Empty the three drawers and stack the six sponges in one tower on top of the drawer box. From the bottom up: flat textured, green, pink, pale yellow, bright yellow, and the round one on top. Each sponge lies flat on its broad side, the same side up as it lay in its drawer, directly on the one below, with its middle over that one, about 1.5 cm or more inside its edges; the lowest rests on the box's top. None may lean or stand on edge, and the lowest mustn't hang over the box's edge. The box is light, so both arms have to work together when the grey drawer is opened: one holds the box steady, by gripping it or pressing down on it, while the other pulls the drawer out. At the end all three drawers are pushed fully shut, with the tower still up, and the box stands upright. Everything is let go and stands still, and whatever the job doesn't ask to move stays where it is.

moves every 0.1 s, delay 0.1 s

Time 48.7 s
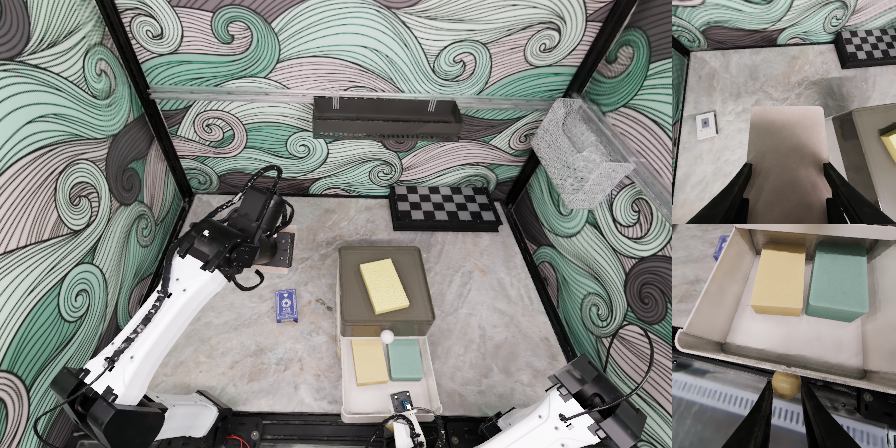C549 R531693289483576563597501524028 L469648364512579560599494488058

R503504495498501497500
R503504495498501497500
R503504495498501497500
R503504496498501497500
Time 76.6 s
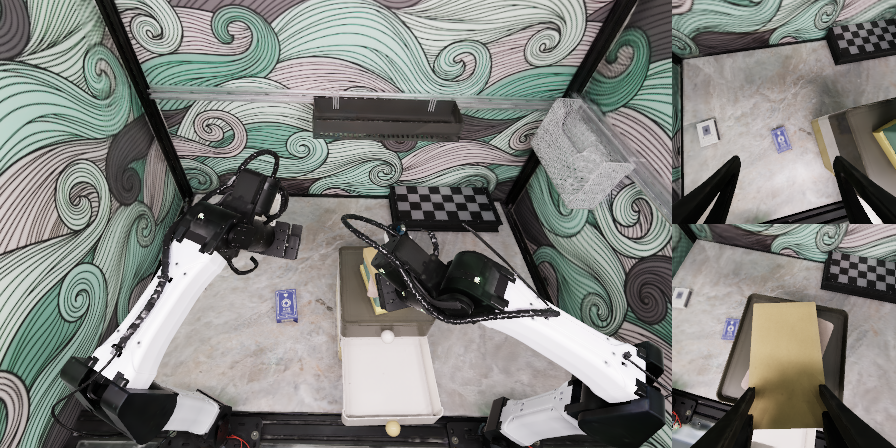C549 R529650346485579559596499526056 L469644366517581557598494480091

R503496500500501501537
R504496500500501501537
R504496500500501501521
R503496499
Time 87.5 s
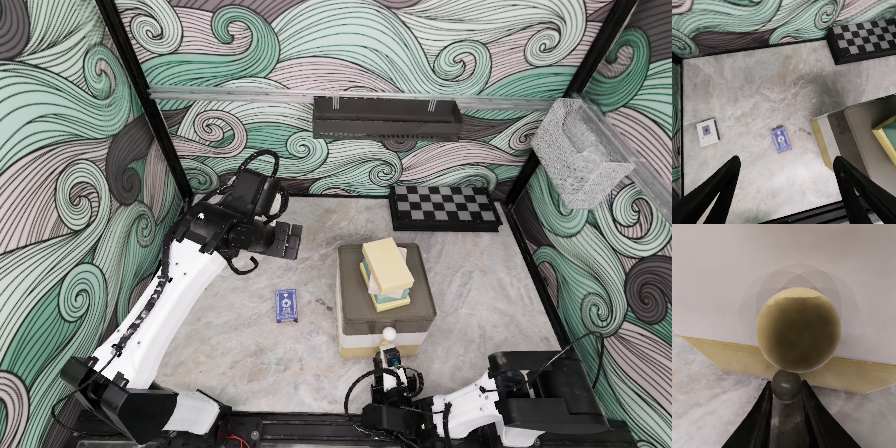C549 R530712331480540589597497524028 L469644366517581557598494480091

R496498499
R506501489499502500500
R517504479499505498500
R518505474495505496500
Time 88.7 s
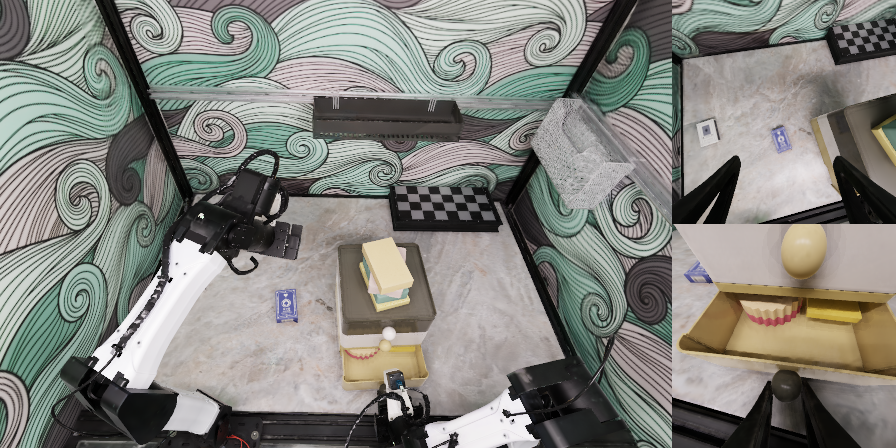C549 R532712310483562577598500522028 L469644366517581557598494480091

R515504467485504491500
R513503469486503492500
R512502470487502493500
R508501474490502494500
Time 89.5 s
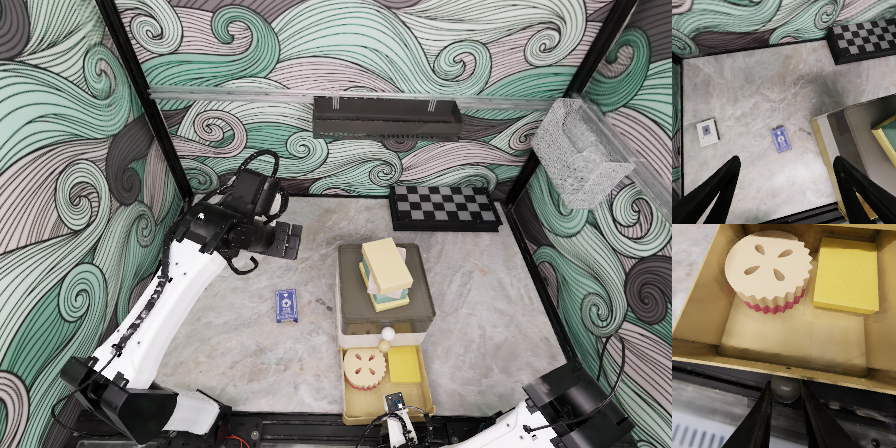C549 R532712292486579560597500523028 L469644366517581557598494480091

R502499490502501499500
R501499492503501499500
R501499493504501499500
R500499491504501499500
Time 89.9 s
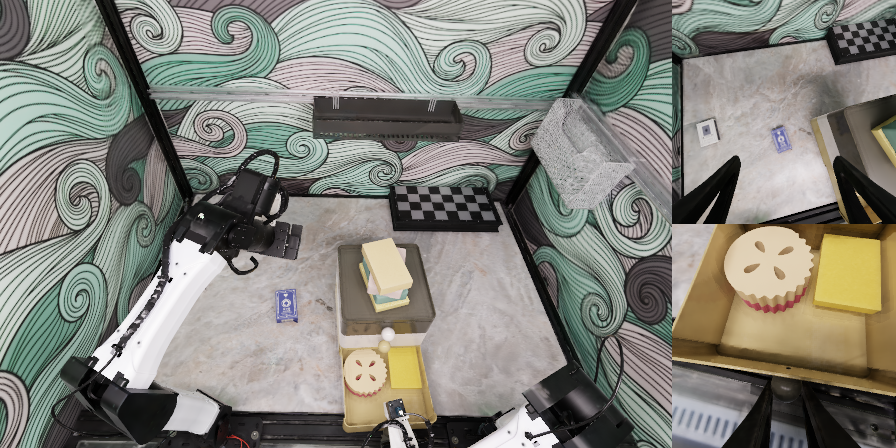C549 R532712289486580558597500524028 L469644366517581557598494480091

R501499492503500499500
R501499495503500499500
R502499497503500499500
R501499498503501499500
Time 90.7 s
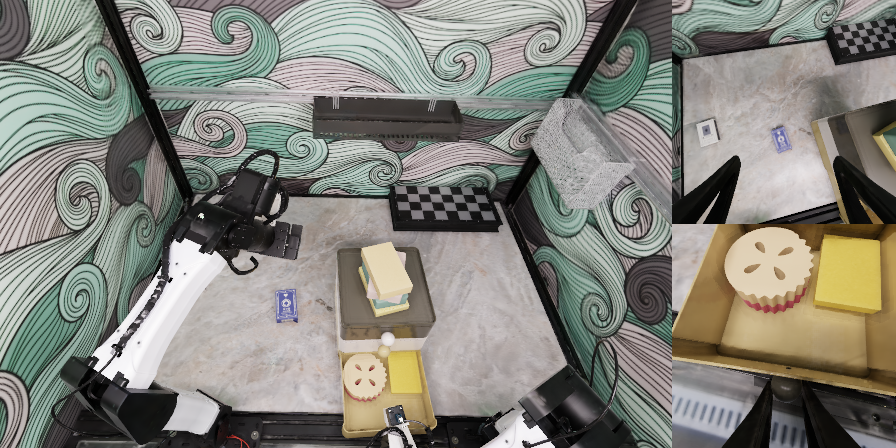C549 R532712286486580559597500523028 L469644366517581557598494480091

R502499501503500499500
R502499503
R502499503
R502499503
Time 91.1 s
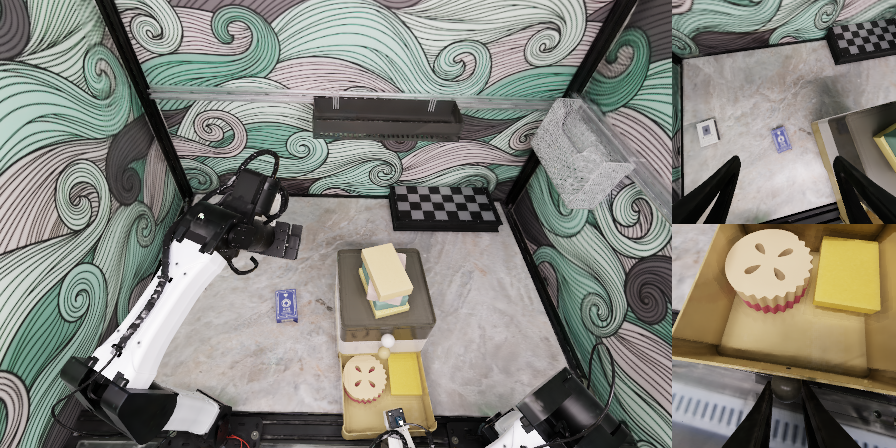C549 R532712285486579559597500523028 L469644366517581557598494480091

R502499503
R502499503
R502499503
R502499503
R502499503
R502499503
R502499503
R502499503
R502499503
R502499503
R502499503
R502499503
R502499503
R502499503
R502500503501500499522
R502499502501500499522
R501501500500500499514
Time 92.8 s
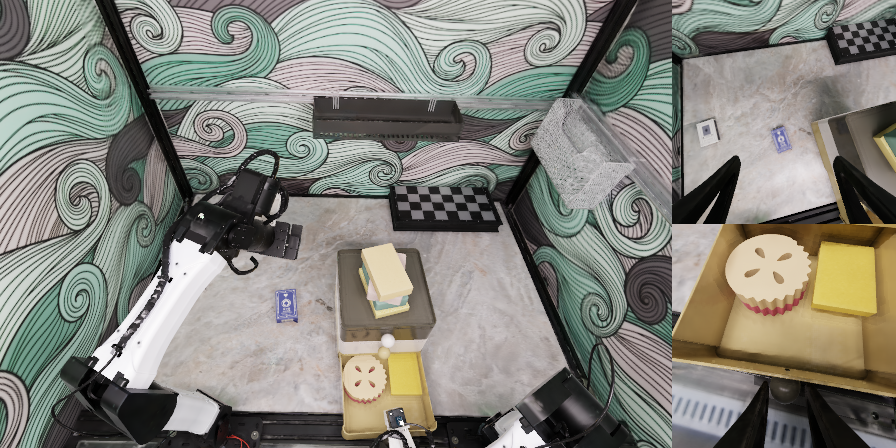C549 R532712286486578561597500523035 L469644366517581557598494480091

R499503497
R499503497
R498503497
R502493493499500500500
R505484488500499499500
R503471488498495503500
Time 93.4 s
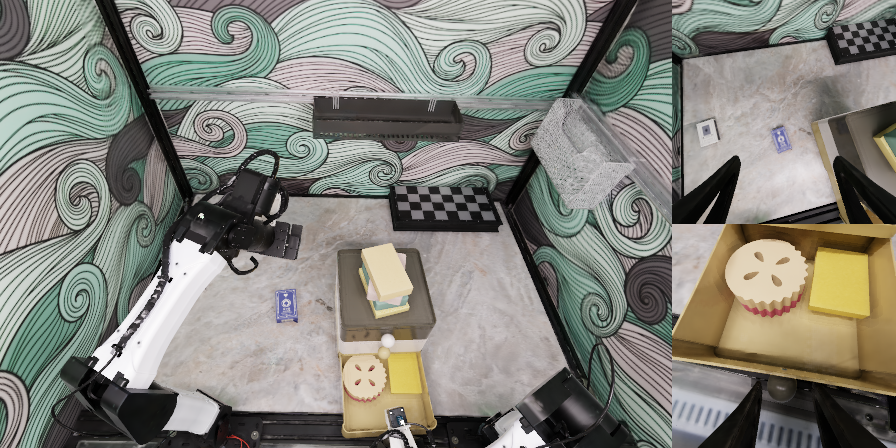C549 R533710286487577563597497524049 L469644366517581557598494480091

R499462490496492508500
R501460501494495509500
R504462508495498507500
R508476518497506501500
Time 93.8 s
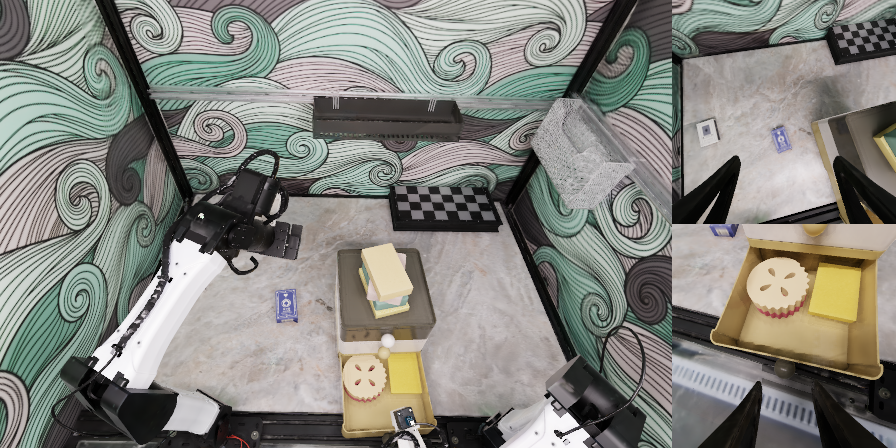C549 R534701284478578558595504530049 L469644366517581557598494480091

R510486524498512496500
R509495526499517493507
R508501524499519491507
R507506521498518490507
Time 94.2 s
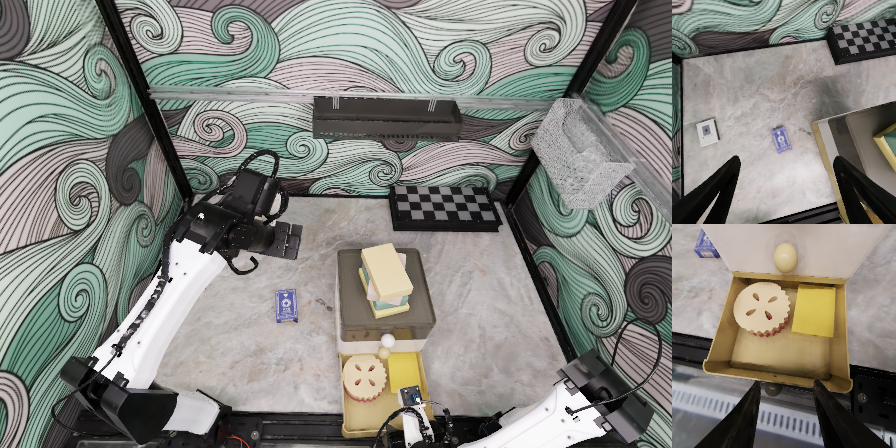C549 R536697292488578561598501518054 L469644366517581557598494480091

R507507518498517491500
R506505514497515493500
R503503506497510496500
R503503504497509497500
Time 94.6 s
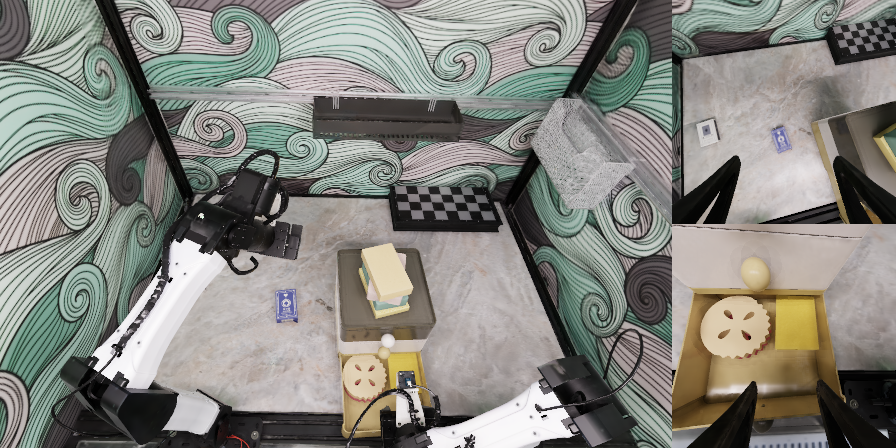C549 R539699300506577563599490502059 L469644366517581557598494480091

R503502503497508498500
R502502504497509498500
R502503505498509498500
R501503504498508498500
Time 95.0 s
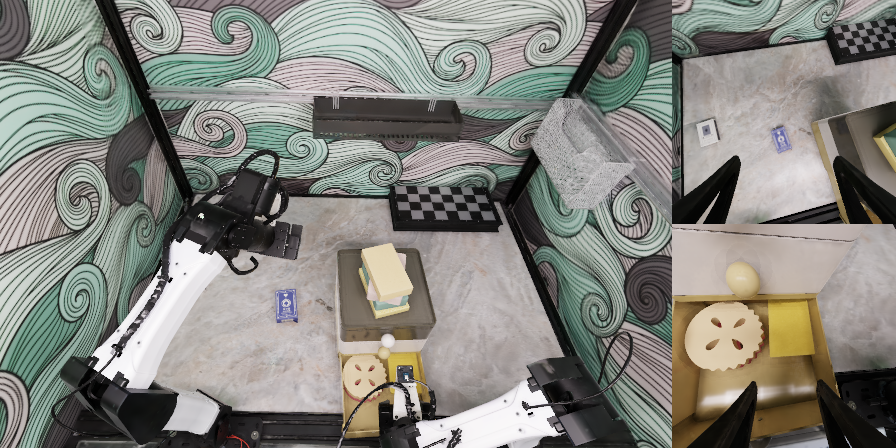C549 R539700302513576563599486496059 L469644366517581557598494480091

R502503505498508498500
R501502503497507499500
R501500500497506500500
R500500497497504501500
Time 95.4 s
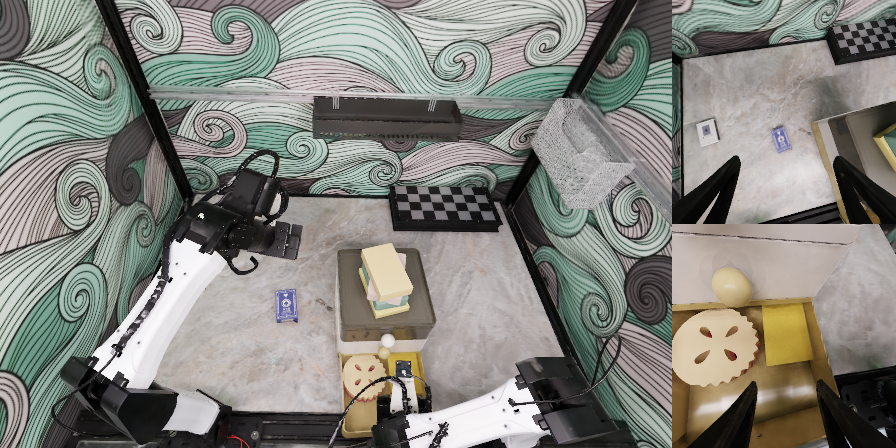C549 R540701305519575563598483490059 L469644366517581557598494480091

R500500496497503501500
R500500496497503501500
R500500496497503501500
R500500497498503501500
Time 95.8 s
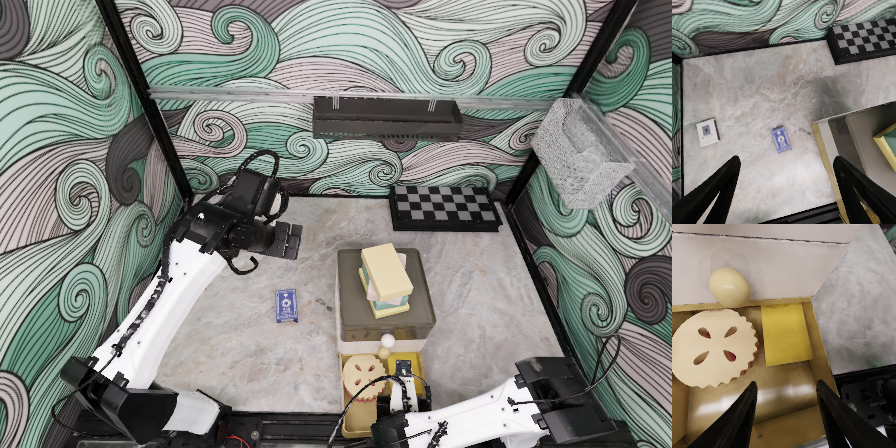C549 R540700304520576562598483490059 L469644366517581557598494480091

hold
hold
hold
hold
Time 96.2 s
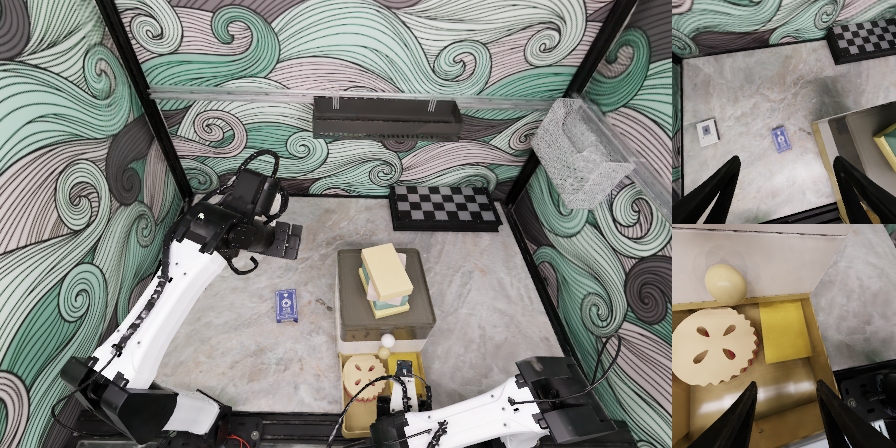C549 R540701304521577560598484488059 L469644366517581557598494480091

hold
R498506508495496503510
R496513516490492506510
R502515520490493508506
R504513518492494509500
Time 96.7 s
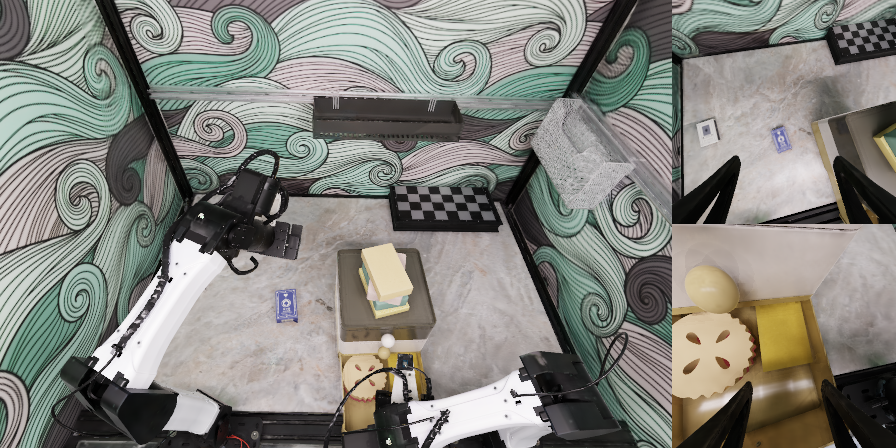C549 R541702306521579558598483487069 L469644366517581557598494480091

R500512509495496507500
R497512504498497505500
R494513500499497504500
R495513500499498504500
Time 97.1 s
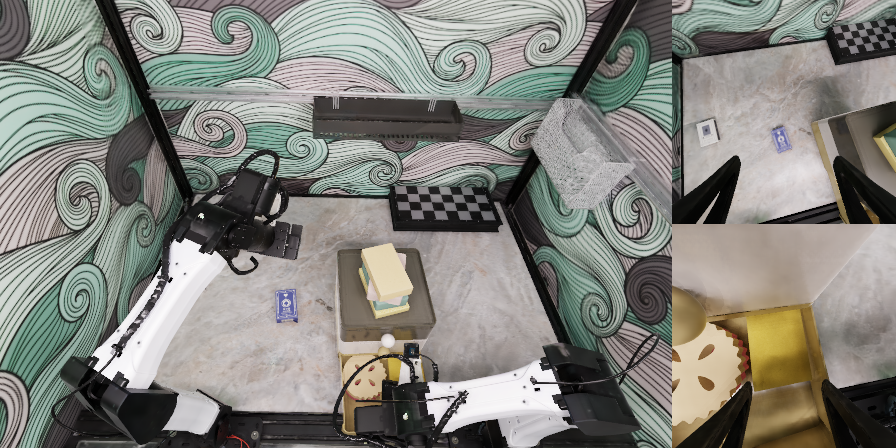C549 R544705311516583553599487489069 L469644366517581557598494480091

R496514500500498503500
R496515501500498502500
R497515502
R497514503
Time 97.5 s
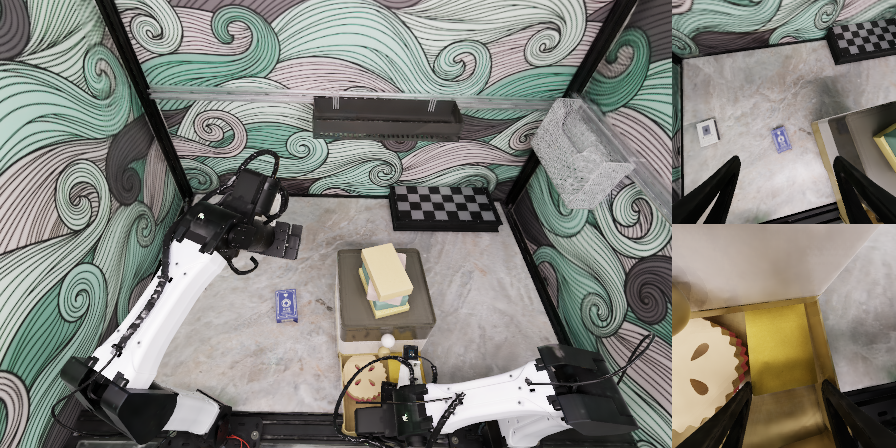C549 R544709311516584552599488489069 L469644366517581557598494480091

R497511504
R497510505
R498510506500498501500
R498510506
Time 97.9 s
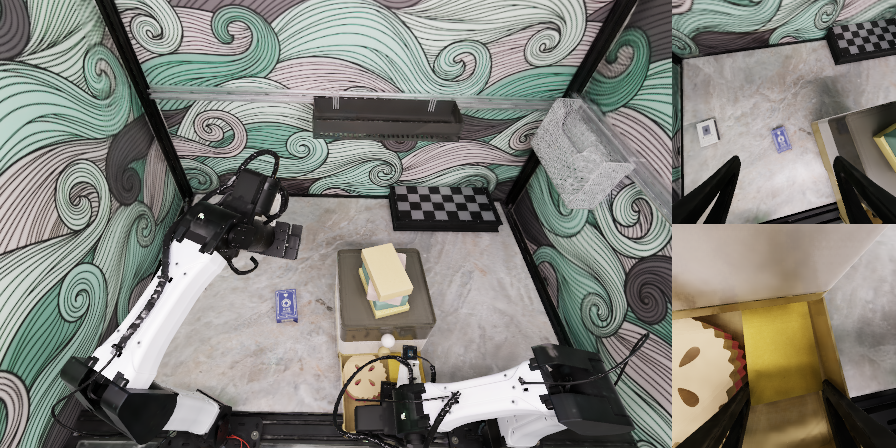C549 R544711312516584552599488489069 L469644366517581557598494480091

R498508504
R498506502
R498505501
R499504501
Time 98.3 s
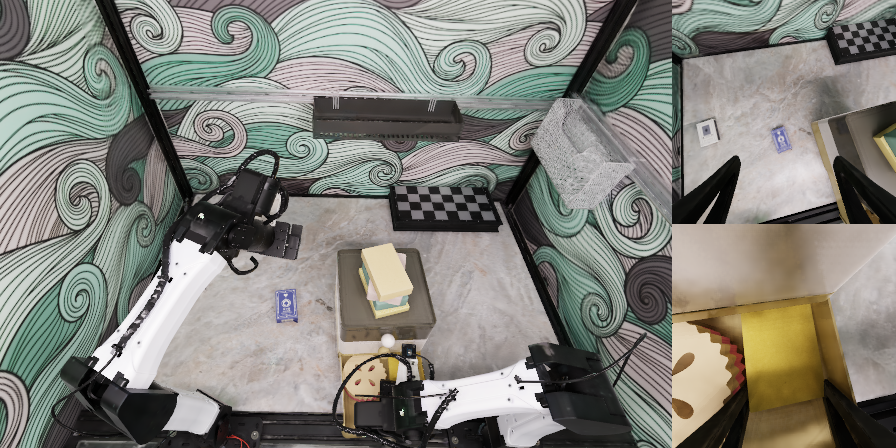C549 R544712313516584552599488489069 L469644366517581557598494480091

R499504501
R499503501
R499501501
hold
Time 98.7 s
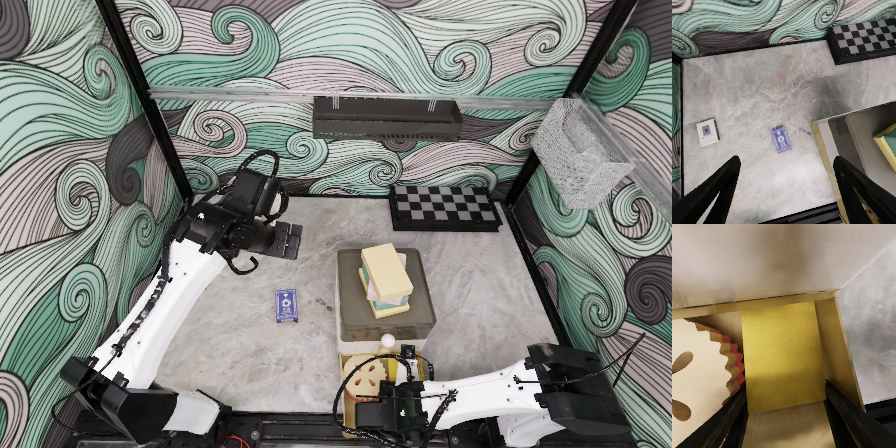C549 R543713313514584552599489490069 L469644366517581557598494480091

hold
hold
R501499501501500499484
R501499501501500499484
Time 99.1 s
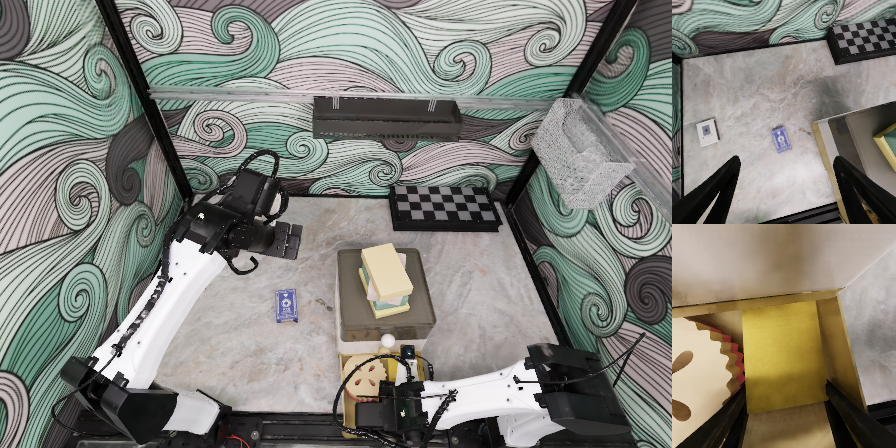C549 R543713313514584552599489491069 L469644366517581557598494480091

R501499501501500499491
R500499501501500499494
R501499501501500499494
R501500501501500499494
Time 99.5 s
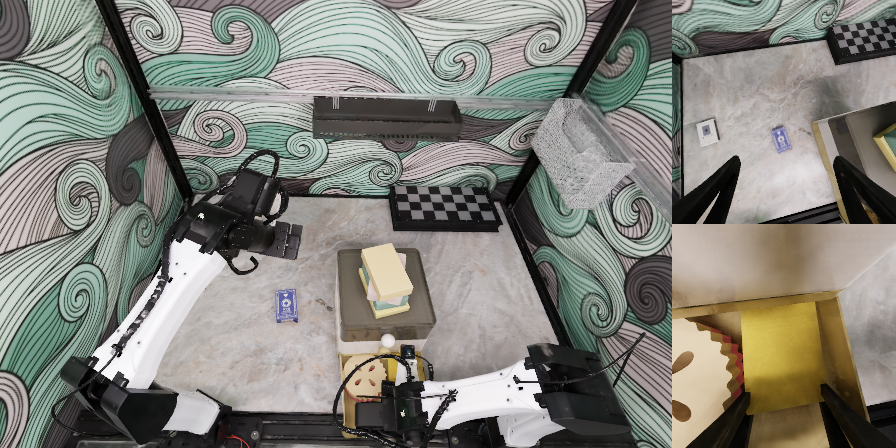C549 R543713313514584552599489491060 L469644366517581557598494480091

R500500500500500500504
hold
R506491497499501498500
R513483495498502495500
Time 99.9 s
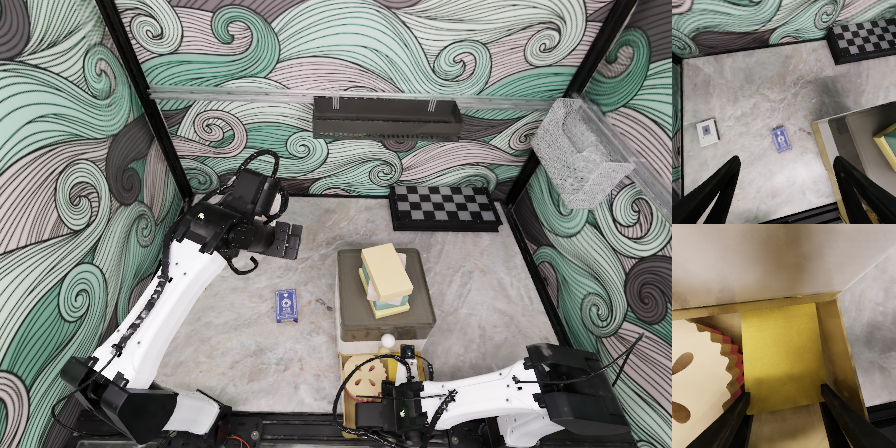C549 R544713313515584553599488491060 L469644366517581557598494480091

R513479484495504496500
R511478474492505499500
R513477466491505498500
R515476464492505497500
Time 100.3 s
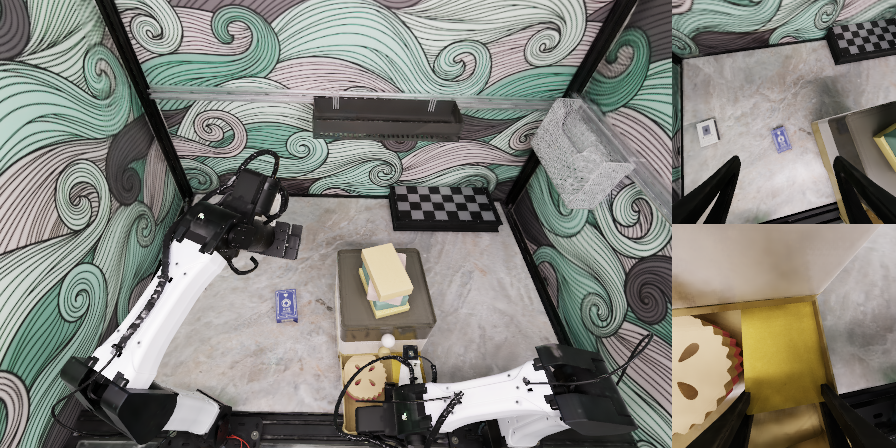C549 R545708310517584551598485491060 L469644366517581557598494480091

R509466468495500500500
R503457472497495503500
R501449481499488507500
R500447488501484509500
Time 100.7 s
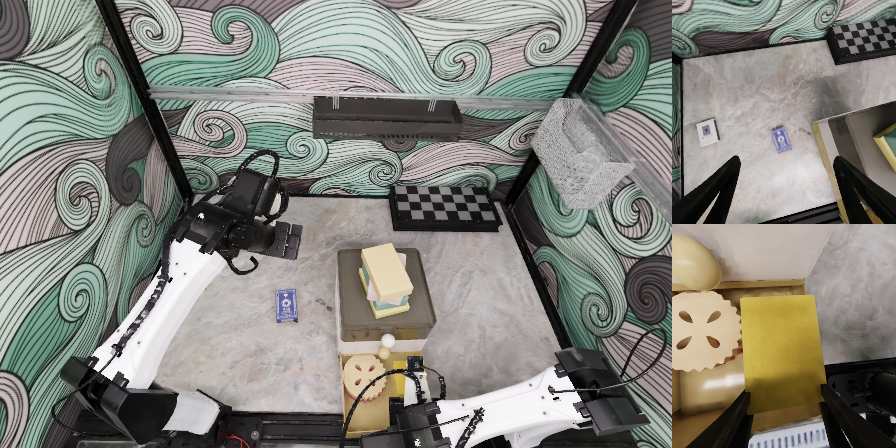C549 R545698301513586550599487497060 L469644366517581557598494480091

R503446496503481508500
R502446501505478507500
R501445502506477508500
R501446502507476508500
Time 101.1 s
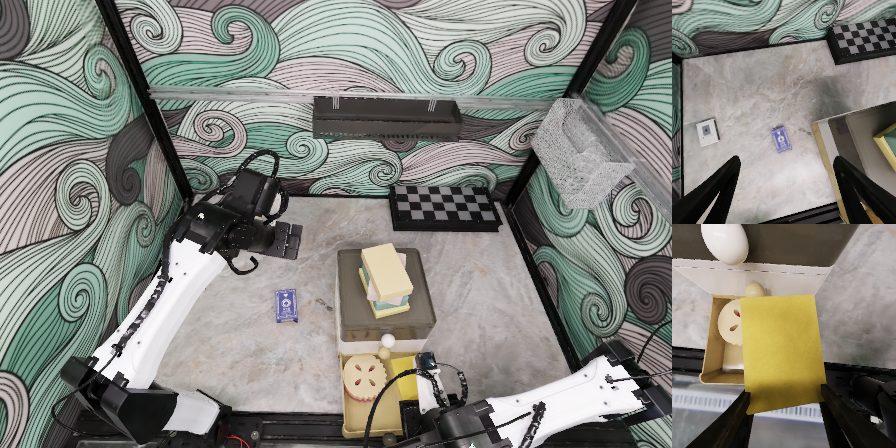C549 R544683298494585552599498516060 L469644366517581557598494480091

R500445502507475509500
R499445502507475509500
R498445502508474509500
R497445501508473509500
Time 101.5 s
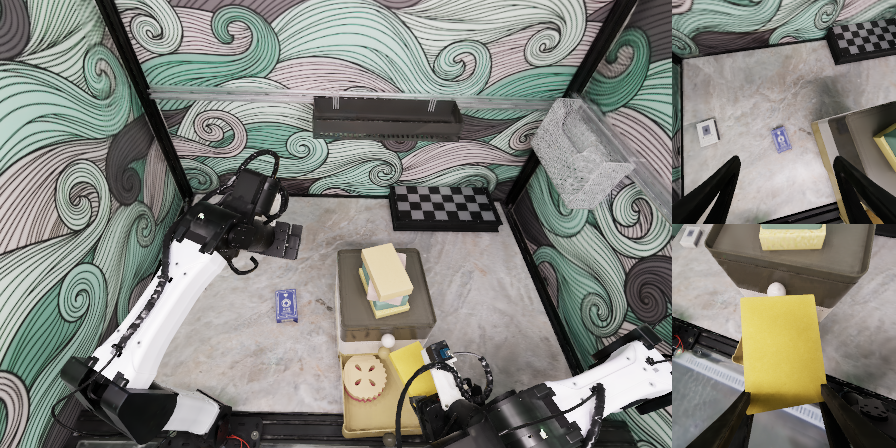C549 R544666298472581552592506539060 L469644366517581557598494480091

R496446499508473509500
R495445498507473509500
R492445501506472508500
R489445504506471507500
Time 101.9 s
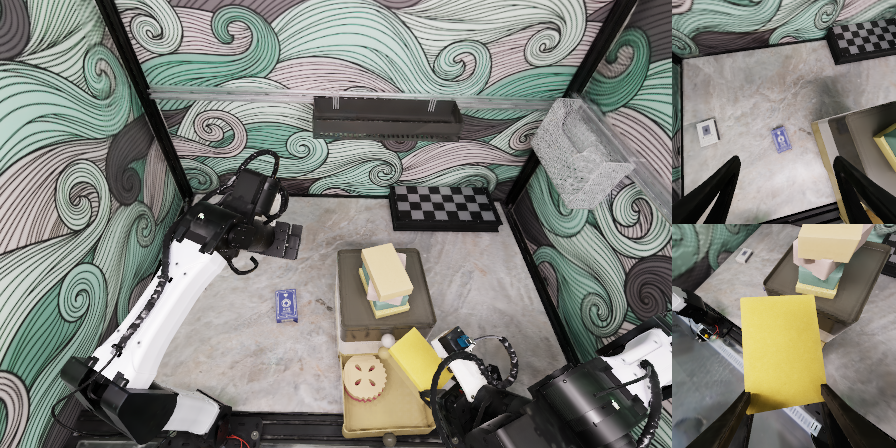C549 R543652299455575548580510559060 L469644366517581557598494480091

R488453516504478504500
R484459521502482502500
R482471526500489500500
R477480525500492498500
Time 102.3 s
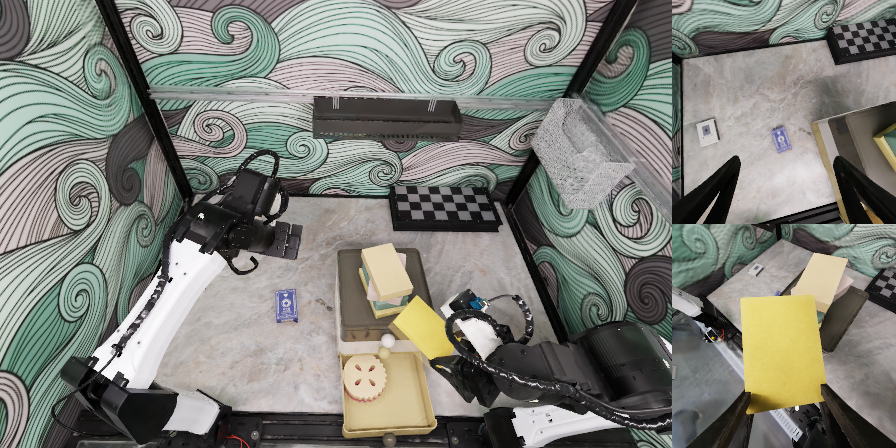C549 R545638309449572547573506568060 L469644366517581556598494480091

R474486526499495497500
R477487516499495501500
R479487520499498502500
R481488525500501501500
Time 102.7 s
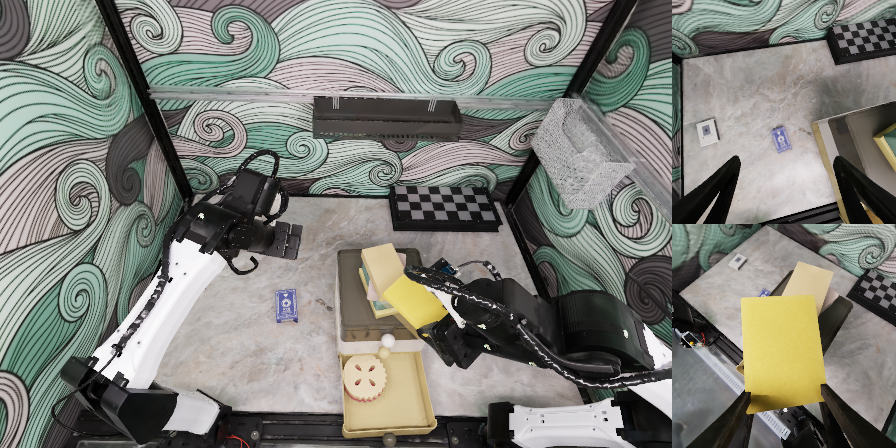C549 R541638319461579548576498565060 L469644366517581556598494480091

R482486535501505499500
R481491537500504498500
R482494533500503498500
R484494527500501500500
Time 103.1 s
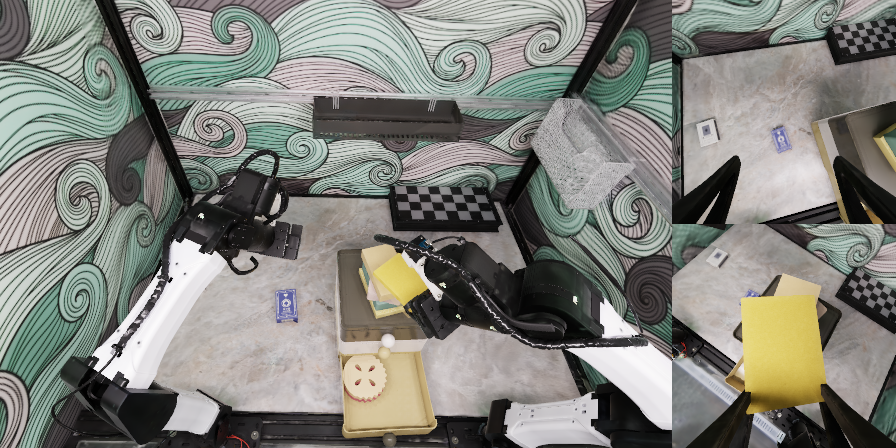C549 R538638331473582550580491559060 L469644366517581556598494480091

R485491519500499502500
R487492516500499503500
R488494513500499504500
R488495511500498505500
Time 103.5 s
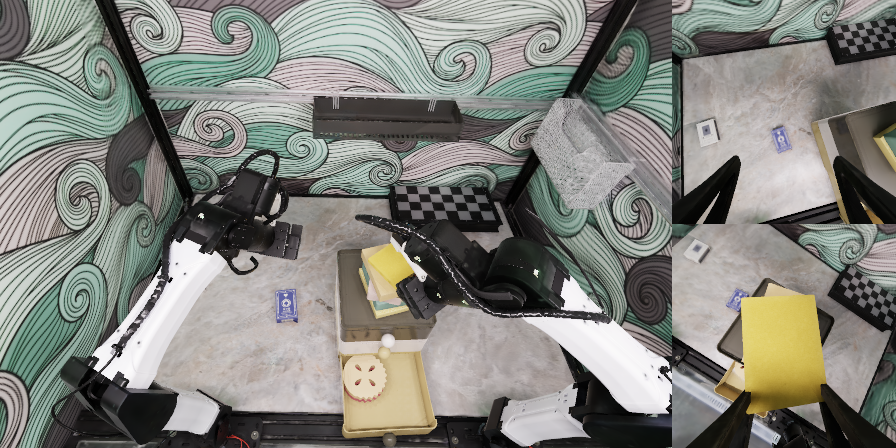C549 R537639338480584550582486556060 L469644366517581556598494480091

R488495509500498506500
R487494509500498507500
R486493509500498507500
R485493510500498507500
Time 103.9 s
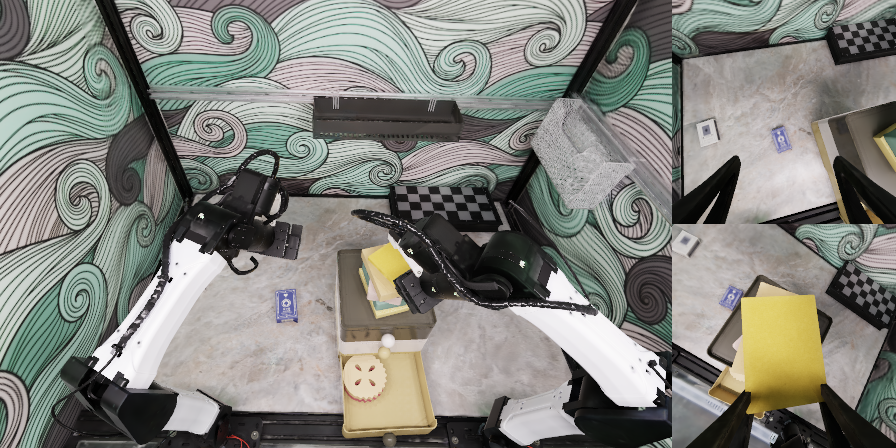C549 R537641341484586549582484555060 L469644366517581556598494480091

R484493510500498507500
R485491507501498508500
R486490504501497508500
R487489502501497509500
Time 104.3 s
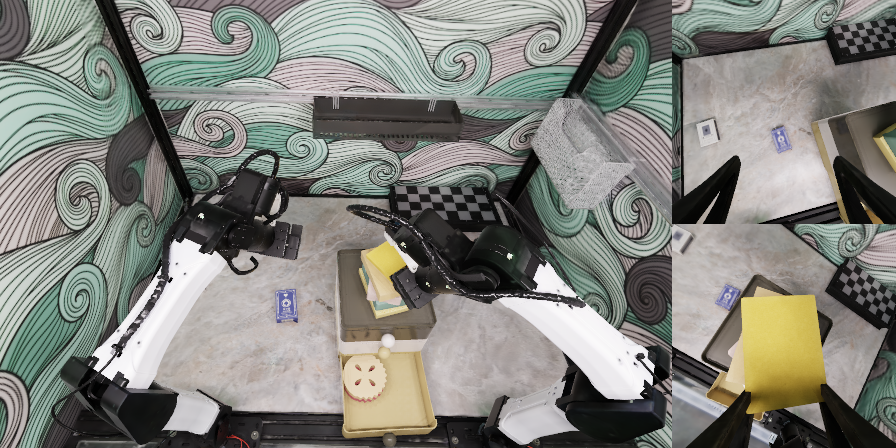C549 R536642343486587548582483555060 L469644366517581556598494480091

R487488502501497509500
R487489502501498509500
R487489502502498509500
R489491502502498508500
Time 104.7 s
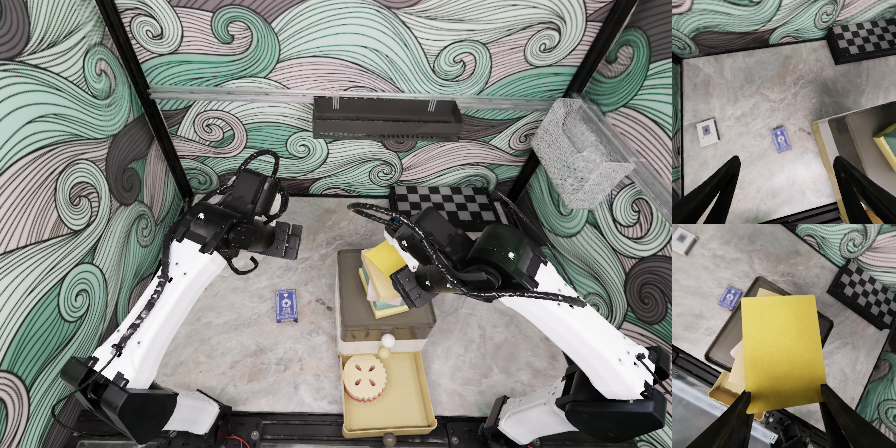C549 R536642343485587548582484555060 L469644366517581556598494480091

R492493502502499506500
R495494501501499504500
R498496500
R501497500
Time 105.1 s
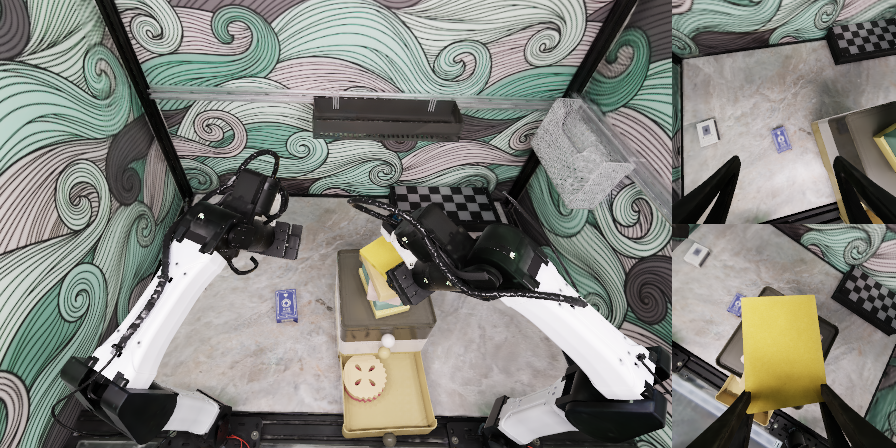C549 R533640344479585548582489556060 L469644366517581556598494480091

R502498500
R502499499
R502499499
R502499499
R502499499
hold
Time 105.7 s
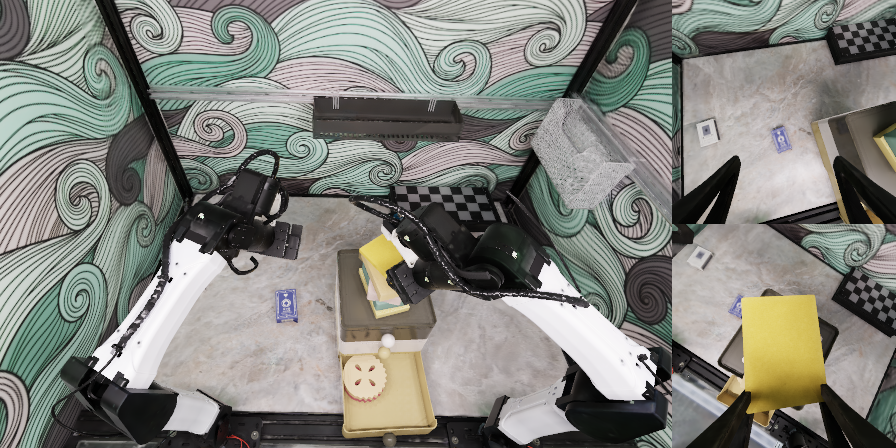C549 R533639344478585548582489557060 L469645366517581556598494480091

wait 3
R501504499499499500500
R501508498498497500500
R504512499497498500500
R506515500496499499500
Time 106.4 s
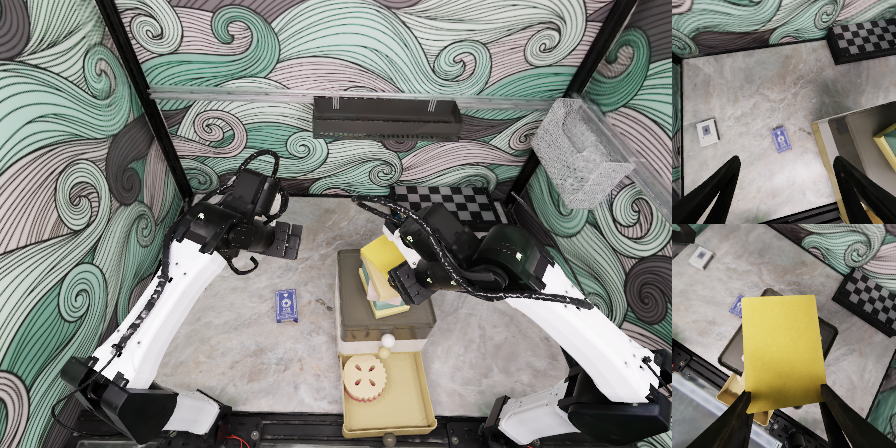C549 R534640344477585548581490557060 L469645366517581556598494480091

R502512501497499499500
R499508500
R497505500
R497505500
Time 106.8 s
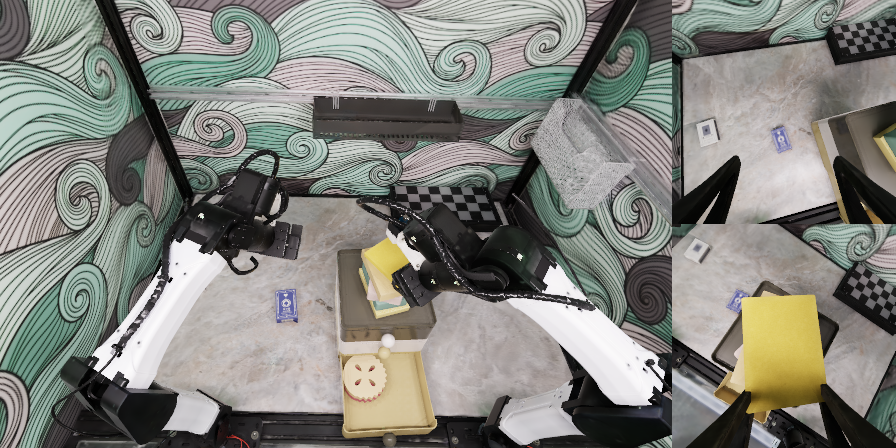C549 R535642344478586546581490558060 L469645366517581556598494480091

R498505500499500500533
R498505500499500500533
R498504500499500500520
R498503500
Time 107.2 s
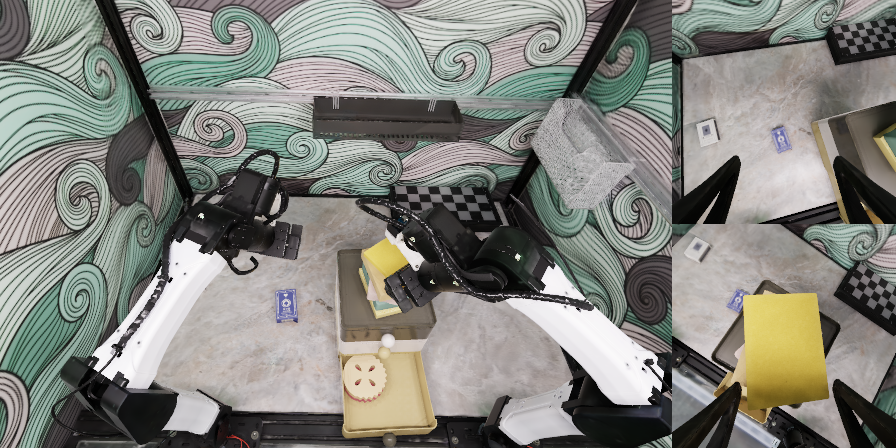C549 R535642344478586546581490558091 L469645366517581556598494480091

hold
hold
R507496491499501499500
R513491483499502499500
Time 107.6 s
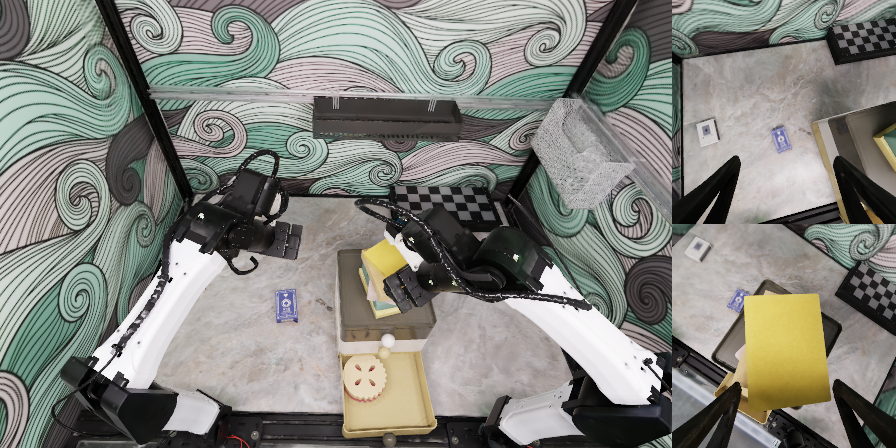C549 R535643344477586546581490558092 L469645366517581556598494480091

R517484474502502503500
R519476469506502508500
R520480466507506512500
R519491466506510514500
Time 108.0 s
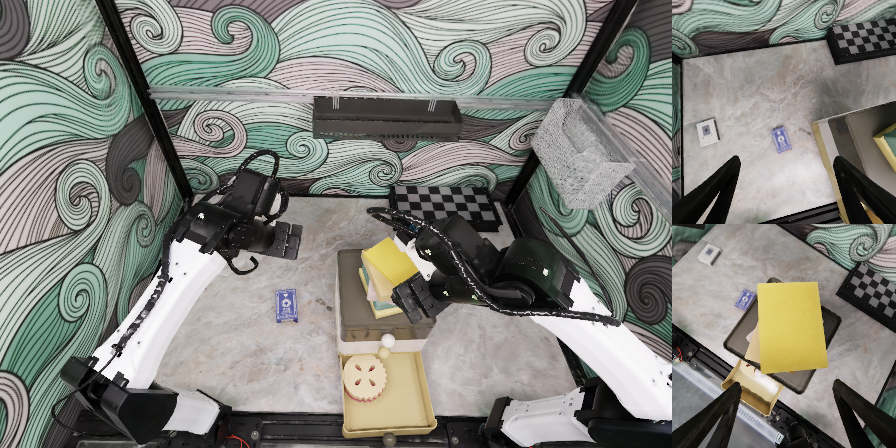C549 R538638336472583547581494559092 L469645366517581556598494480091

R510506467502513514500
R501514469500516514500
R497513479499516512500
R493515482499516512492
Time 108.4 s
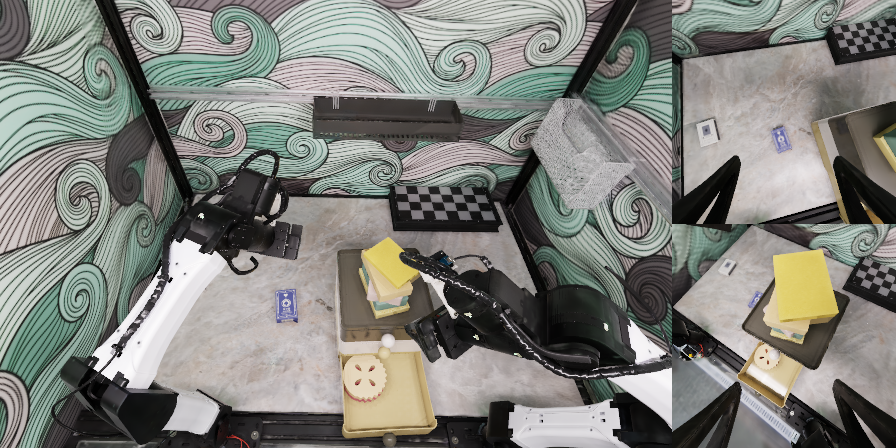C549 R541640321463579549583504556092 L469645366517581556598494480091

R491516483499515512492
R489520478499512512500
R492511487500511509500
R491514490500510507500
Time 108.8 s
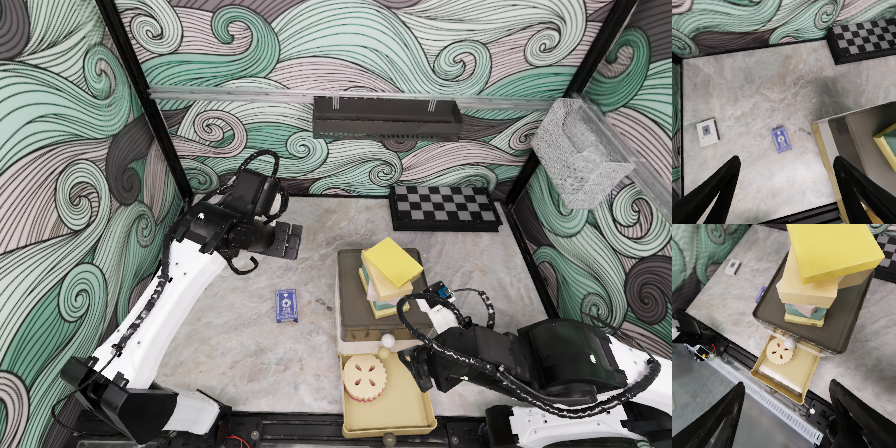C549 R538647313460578549585512551084 L469645366517581556598494480091

R489518491501508506500
R487529485501505504500
R490522489501504503500
R489522494501504503500
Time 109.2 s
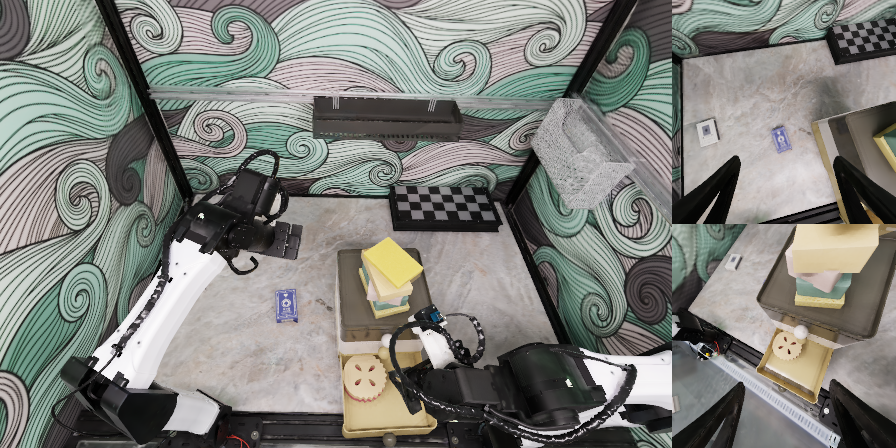C549 R534656306459578547586516548084 L469645366517581556598494480092

R488526497502504502500
R487535496502502499500
R490524498
R490525501503502499500
